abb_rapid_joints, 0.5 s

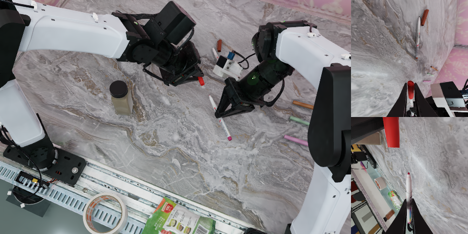R joints 26 117 86 -72 -37 -19, 248 -63 77, -45 45 -77, 49 -60 -63, 9. L joints -36 98 59 -14 11 -78, 326 27 85, 36 -50 -78, 50 -61 62, 12. Camera -84 -78 703, 40 16 -90, 38 -93 0
T_ROB_R: MoveAbsJ [26.5,117.3,85.8,-72.2,-37.1,-18.6], vmax, fine, tool0;
T_ROB_R: g_MoveTo 8.6;
T_ROB_L: MoveAbsJ [-36.0,98.4,59.4,-14.0,11.3,-77.6], vmax, fine, tool0;
T_ROB_L: g_MoveTo 11.5;

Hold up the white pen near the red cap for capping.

T_ROB_R: MoveAbsJ [26.6,117.8,89.1,-72.1,-39.1,-16.4], vmax, fine, tool0;
T_ROB_R: g_MoveTo 0.0;
T_ROB_L: MoveAbsJ [-35.9,98.2,59.5,-12.5,10.5,-78.5], vmax, fine, tool0;
T_ROB_L: g_MoveTo 0.0;
